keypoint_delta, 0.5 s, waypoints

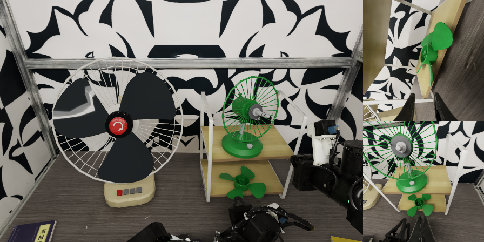R 277 381 444, -17 32 93, 99 8 15, 0. L 177 594 488, 7 20 98, 29 93 -21, 26. Camera 671, 0 52 85, 100 0 0

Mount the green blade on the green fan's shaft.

R500500500 L498513517498505498502515499
